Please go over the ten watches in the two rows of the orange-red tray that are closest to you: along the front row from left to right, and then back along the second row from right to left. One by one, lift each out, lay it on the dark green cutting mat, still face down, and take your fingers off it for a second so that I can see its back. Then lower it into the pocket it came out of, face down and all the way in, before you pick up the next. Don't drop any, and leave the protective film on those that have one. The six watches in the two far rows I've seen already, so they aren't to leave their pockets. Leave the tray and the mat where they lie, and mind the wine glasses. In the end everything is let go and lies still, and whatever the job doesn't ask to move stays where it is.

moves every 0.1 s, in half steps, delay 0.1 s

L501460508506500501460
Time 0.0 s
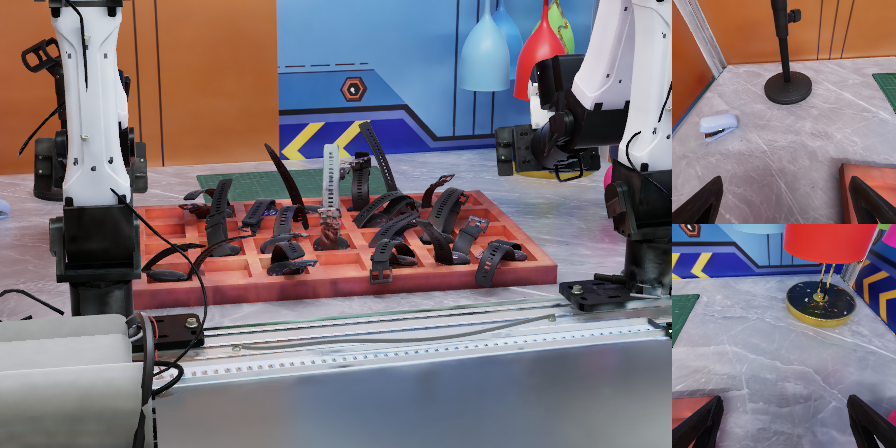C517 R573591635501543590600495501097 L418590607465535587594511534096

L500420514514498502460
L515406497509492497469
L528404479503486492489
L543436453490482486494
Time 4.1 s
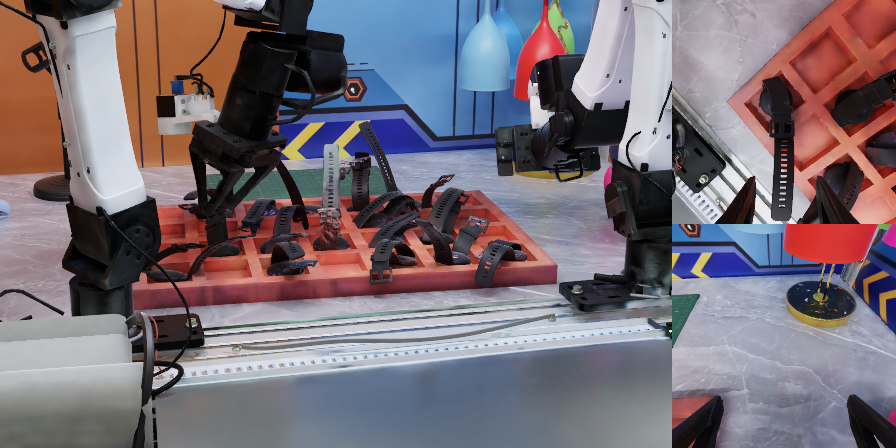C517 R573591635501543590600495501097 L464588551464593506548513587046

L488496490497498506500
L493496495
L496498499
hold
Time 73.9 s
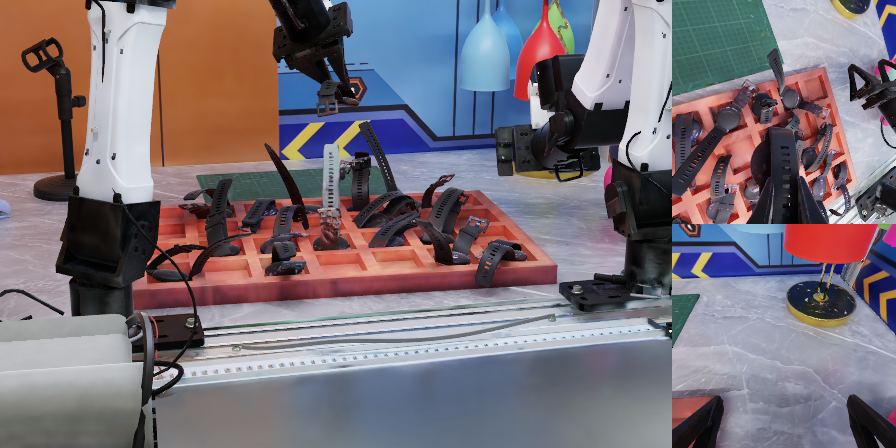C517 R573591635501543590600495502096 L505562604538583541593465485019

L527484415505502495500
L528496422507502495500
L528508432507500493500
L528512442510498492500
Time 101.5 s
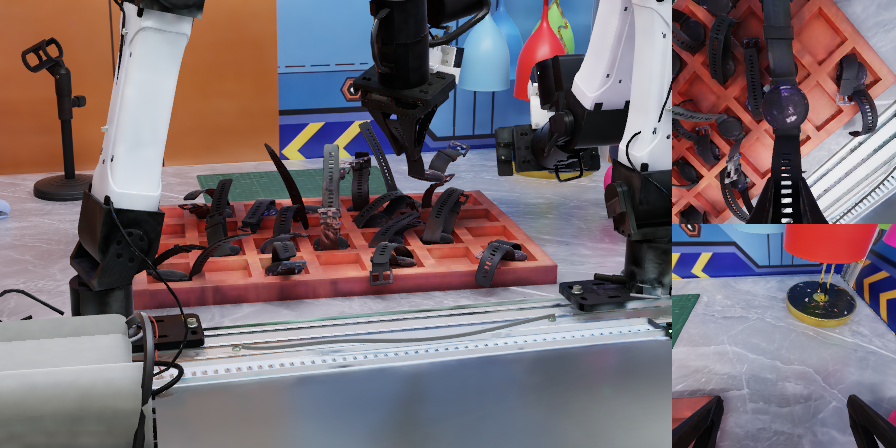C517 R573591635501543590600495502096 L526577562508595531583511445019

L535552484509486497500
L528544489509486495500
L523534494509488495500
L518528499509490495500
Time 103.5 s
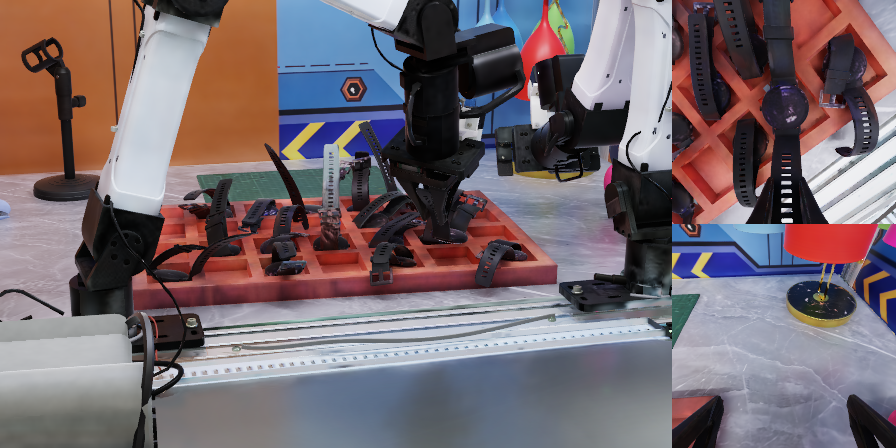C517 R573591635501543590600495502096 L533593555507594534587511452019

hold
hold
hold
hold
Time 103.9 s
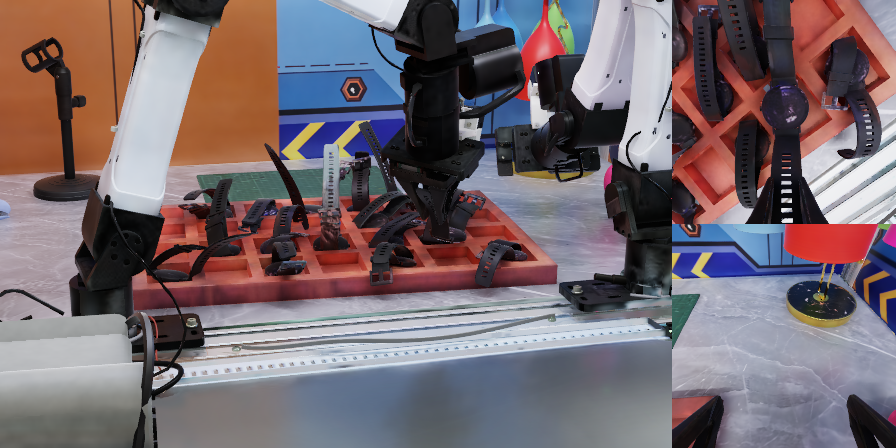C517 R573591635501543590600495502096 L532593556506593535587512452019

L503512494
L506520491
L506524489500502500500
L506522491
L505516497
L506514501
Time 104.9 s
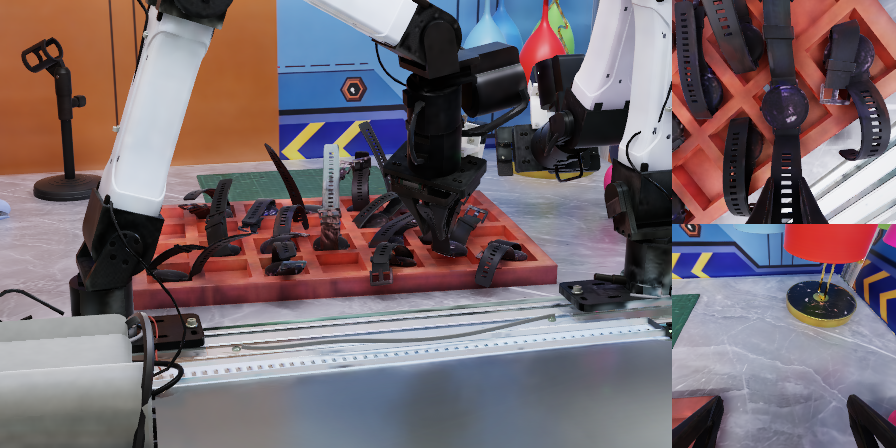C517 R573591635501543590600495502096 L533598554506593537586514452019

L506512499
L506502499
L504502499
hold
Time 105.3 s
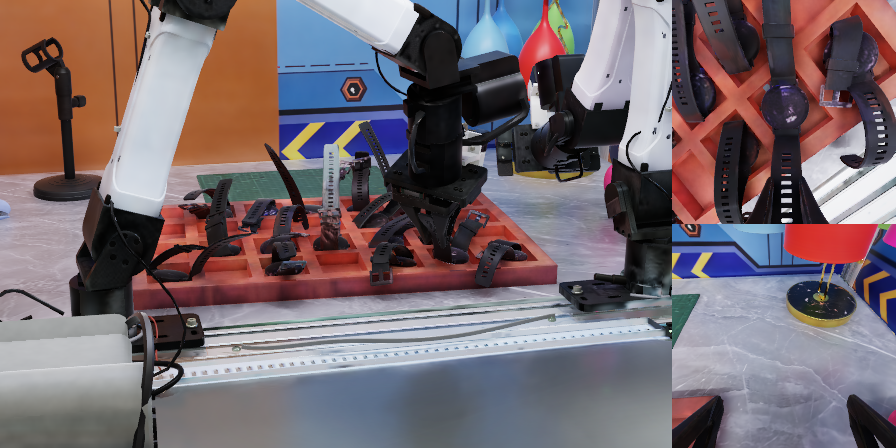C517 R573591635501543590600495502096 L533600554506593537586513452019

hold
hold
hold
hold
hold
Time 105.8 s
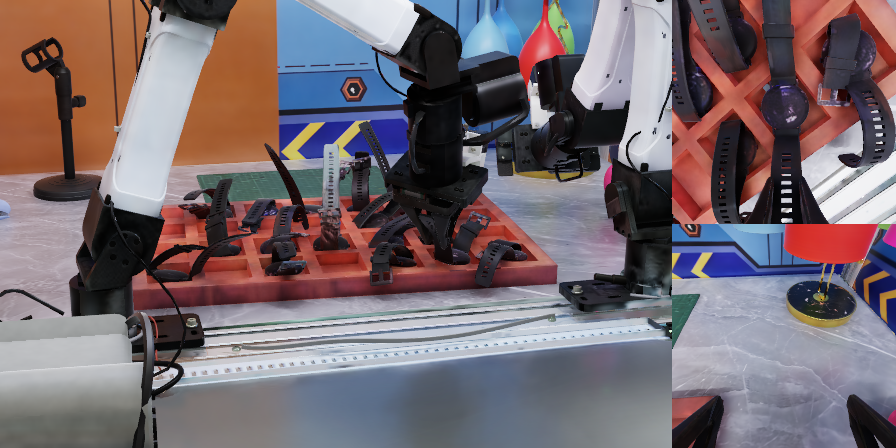C517 R573591635501543590600495502096 L533600554507593536586513451019

hold
hold
hold
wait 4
L500500500500500500527
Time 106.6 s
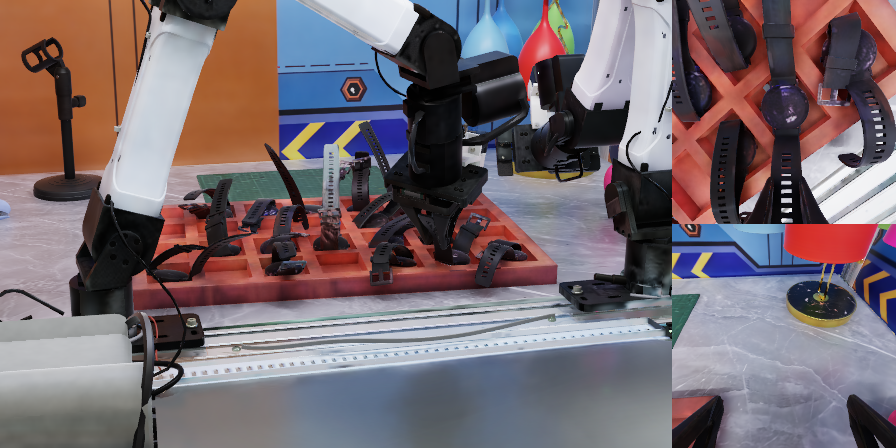C517 R573591635501543590600495502096 L533600554507593535587512451019

L500500500500500500527
L500500500500500500516
hold
hold
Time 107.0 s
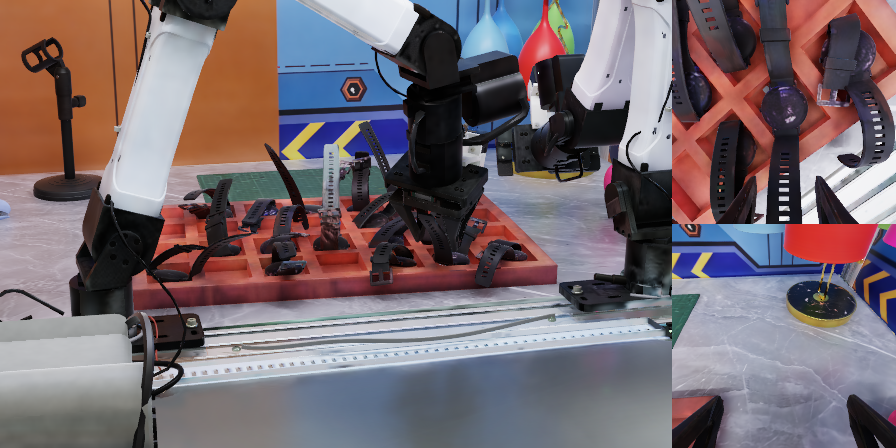C517 R573591635501543590600495502096 L534600554507593535587512451045

hold
L508458501503500492500
L516416501507500485500
L531382499518498477500
L543358495530494467500
L558376496539488464500
L570408492540486466500
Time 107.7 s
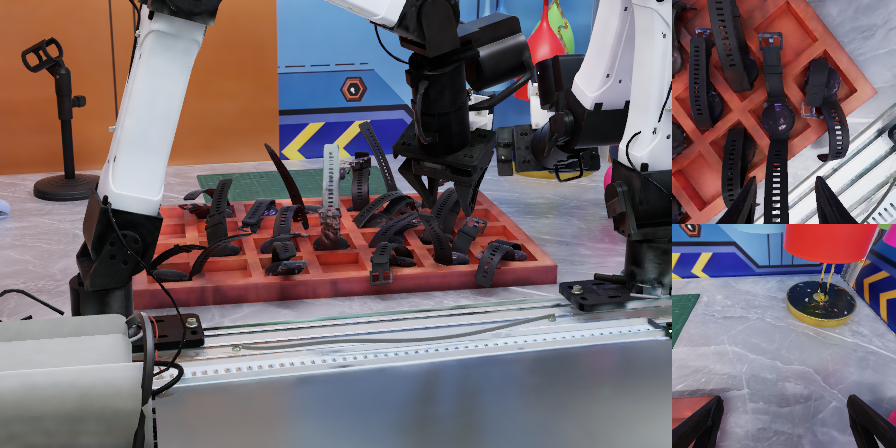C517 R573591635501543590600495502096 L538587555515589542588507453045

L567464498537486474500
L556498504534484480500
L543520508529486487500
L529528507522488490500
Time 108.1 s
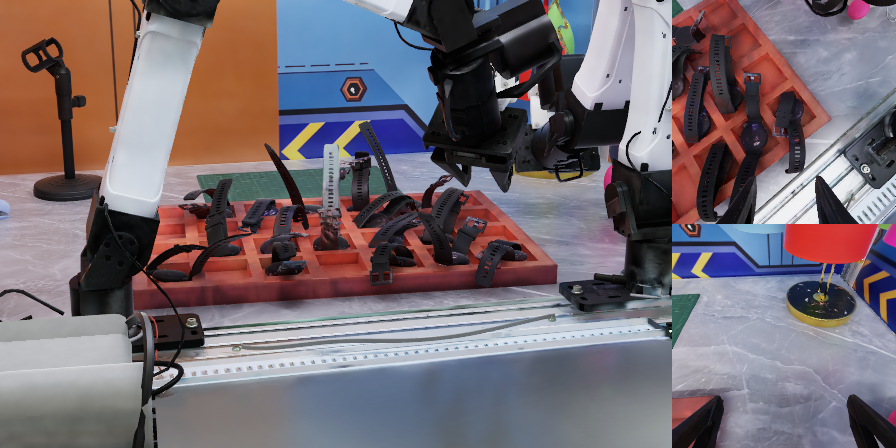C517 R573591635501543590600495502096 L548582553523579556590504457045

L517526507517492493500
L513520506516494493500
L513516504513496494500
L512512500511496494500
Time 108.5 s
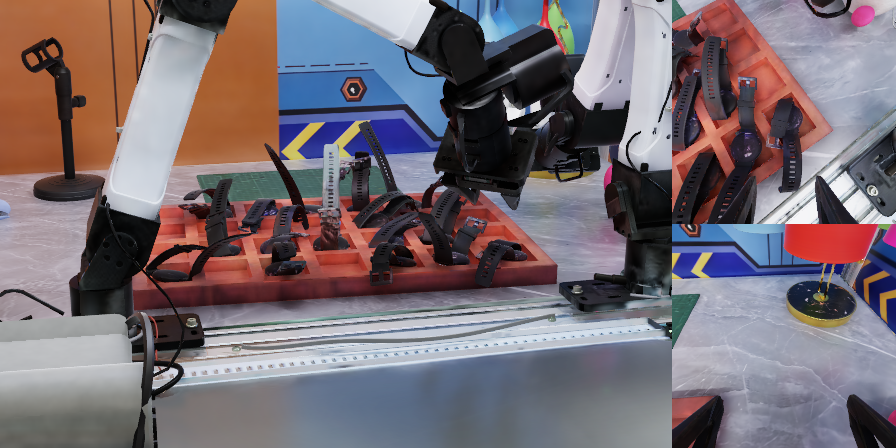C517 R573591635501543590600495502096 L550586554523575562592505461045

L510512500509498495500
L508514501507498497500
L506516503505498497500
L504516503
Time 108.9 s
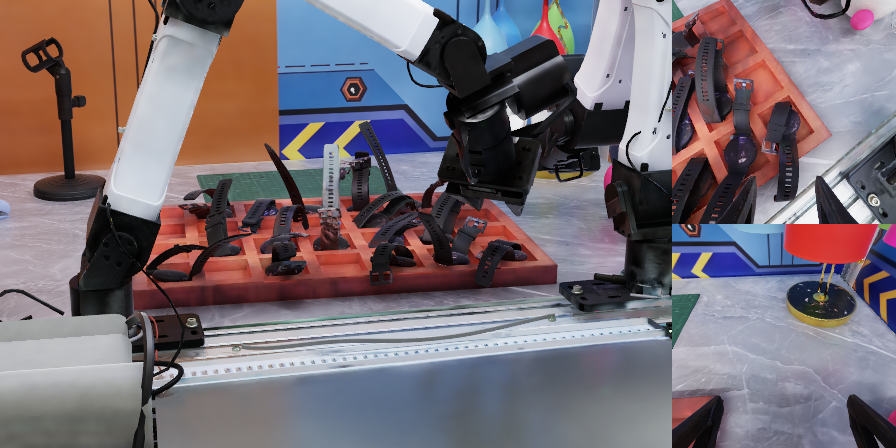C517 R573591635501543590600495502096 L552588555524573564592504461045

L502512500
L503506496
L503504496
L501504496
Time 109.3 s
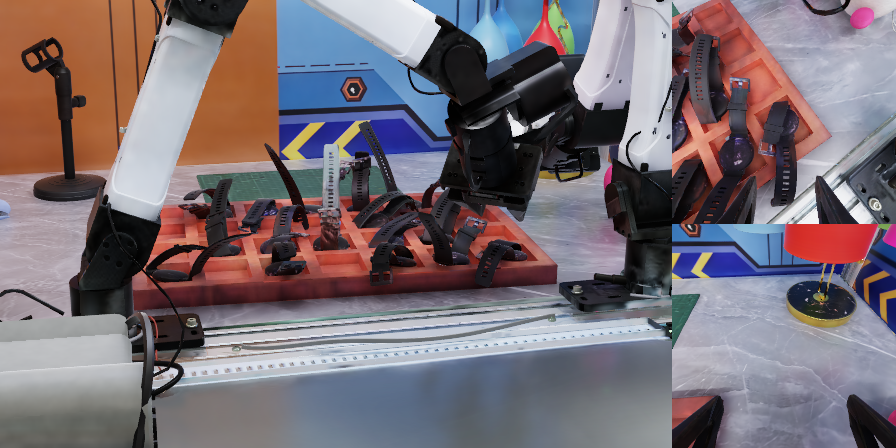C517 R573591635501543590600495502096 L552590555524573564592503461046

L498504498
L499504496
hold
hold
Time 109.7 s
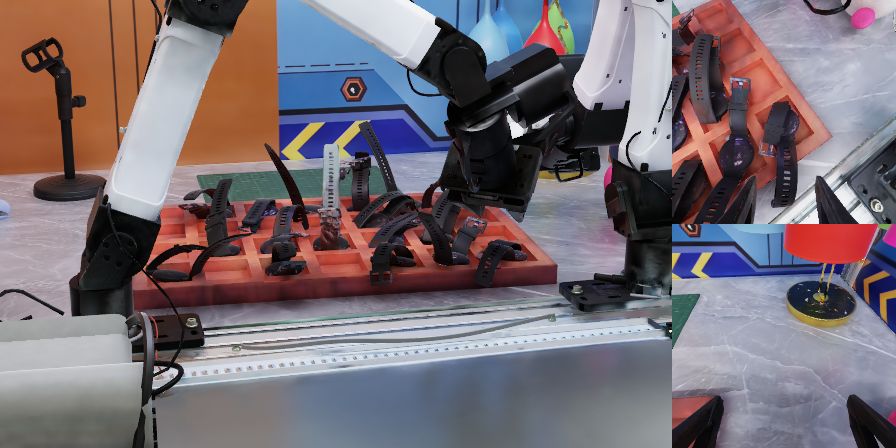C517 R573591635501543590600495502096 L552590555524573565592504462046

hold
hold
hold
hold
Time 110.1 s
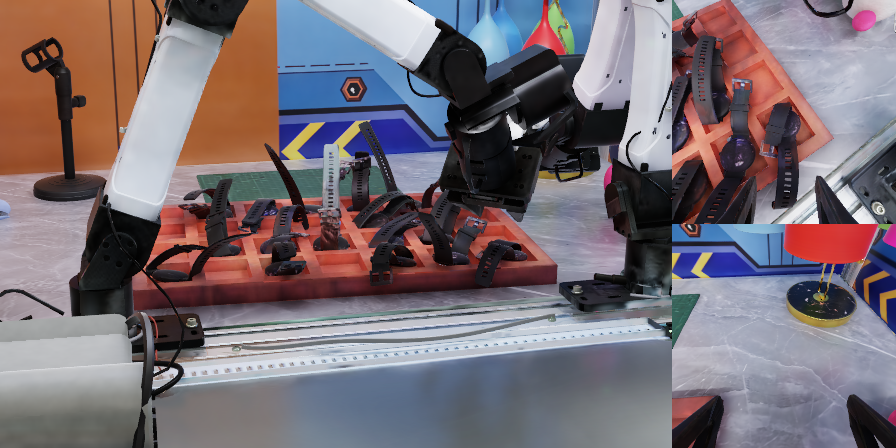C517 R573591635501543590600495502096 L552590555524572565592504462045

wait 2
L503522507
L506536511
L508538512
L508534512
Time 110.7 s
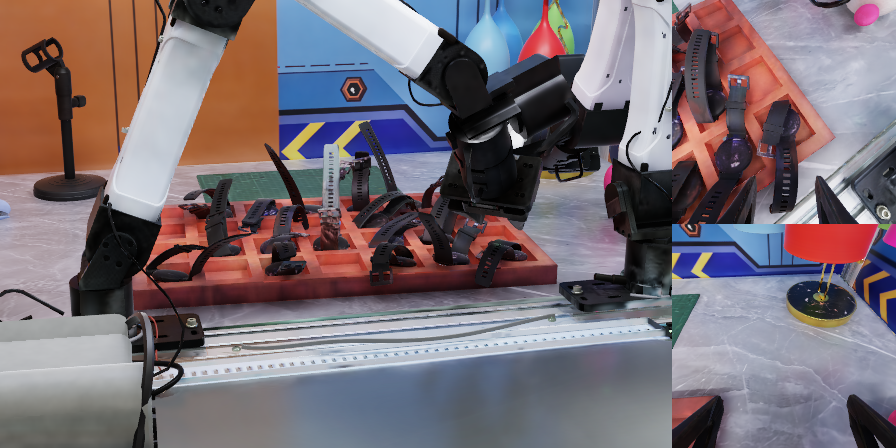C517 R573591635501543590600495502096 L552594555523572565592505462046

L512522514
L511518516500502498500
L508514514
L503514515
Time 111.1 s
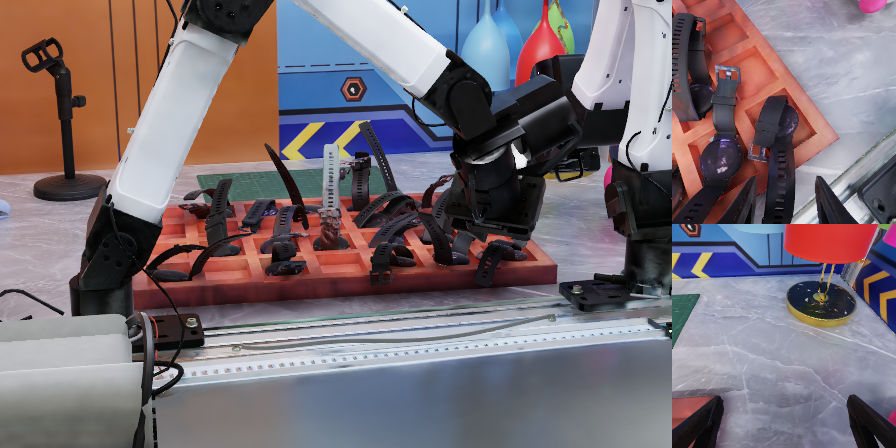C517 R573591635501543590600495502096 L553598556524572566592504462046

L501512516
L503514517
L502512514
L502514514
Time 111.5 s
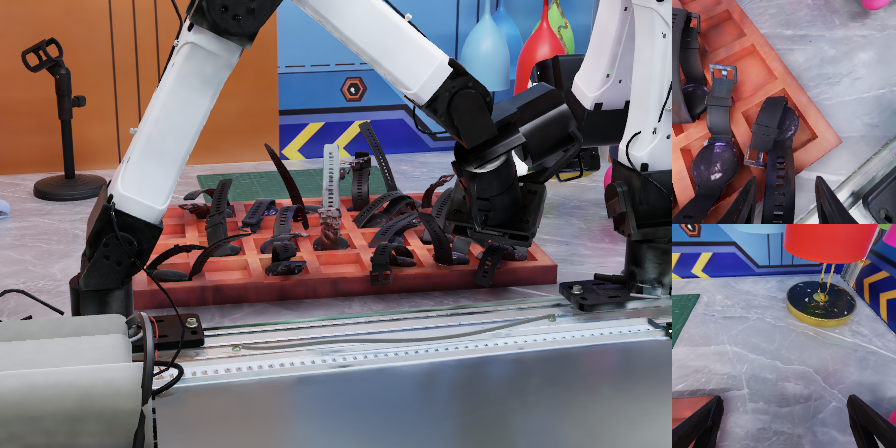C517 R573591635501543590600495502096 L554600557524571566593504462046

L502514514
L500510512
L500508512
L501504508
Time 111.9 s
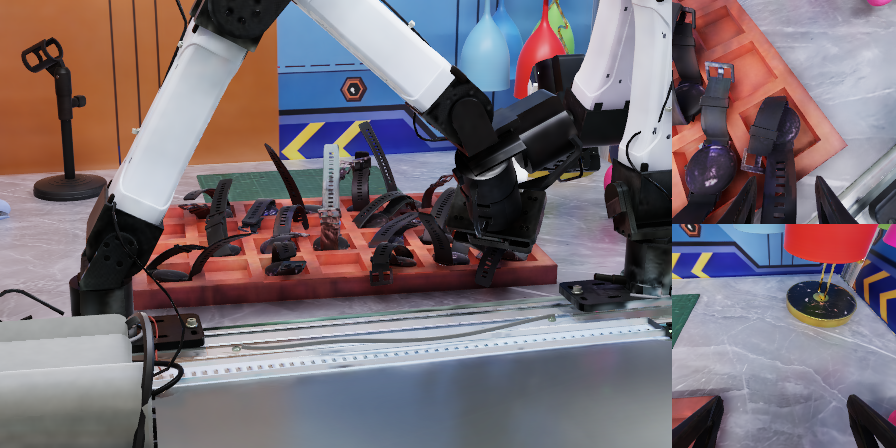C517 R573591635501543590600495502096 L554602557523571566593504462046

L501502508
L499502508
L499502508
L499502508
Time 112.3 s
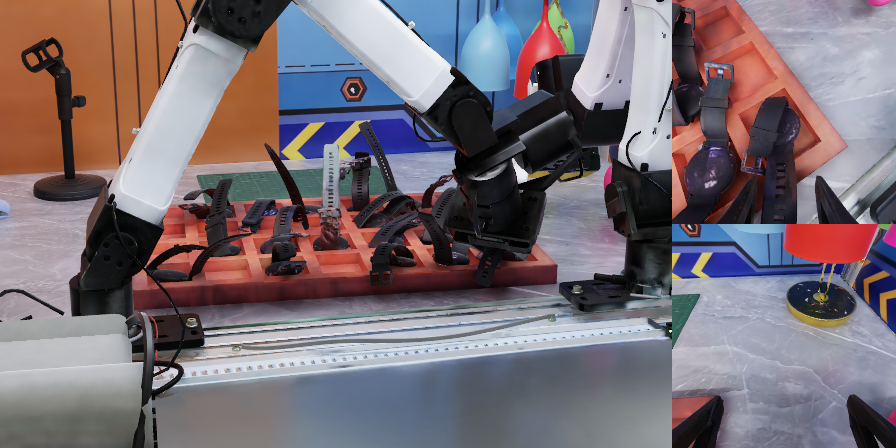C517 R573591635501543590600495502096 L554602558524571566593504462046

hold
hold
L503500496
hold
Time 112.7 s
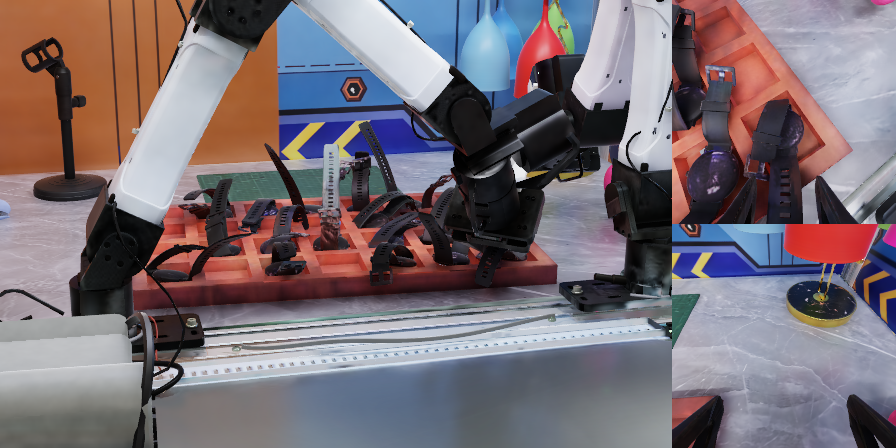C517 R573591635501543590600495502096 L554603559524572565592505462046

hold
hold
L500498500500500498469
L500498500500500498469
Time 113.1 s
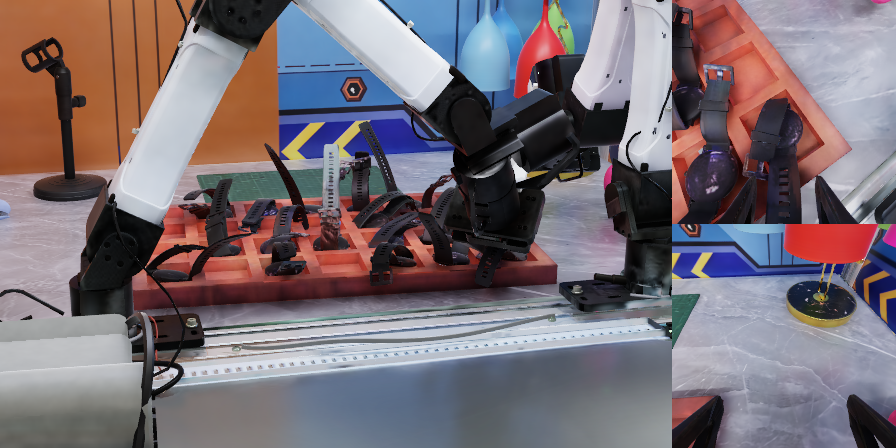C517 R573591635501543590600495502096 L554603559524572565592505461038

L500498500500500498484
hold
hold
hold
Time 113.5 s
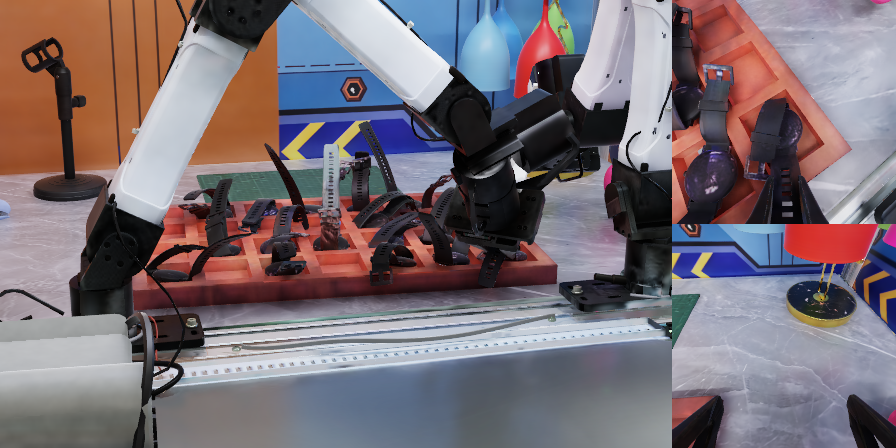C517 R573591635501543590600495502096 L554603559524572565592504461019

L510456502503500492506
L520414503505500485500
L512374510505504485500
L505334517505506485500
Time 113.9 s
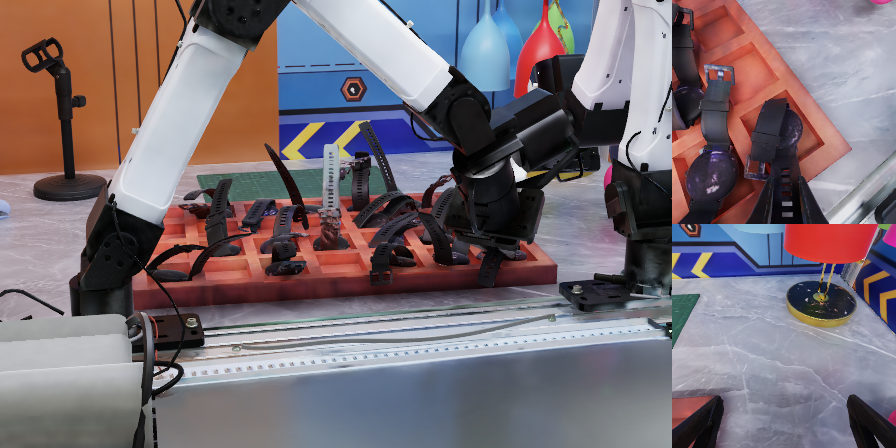C517 R573591635501543590600495502096 L554601559524572565592504461019

L505354517505504485500
L486372536506508491500
L467400549504516499500
L455418561504520503500
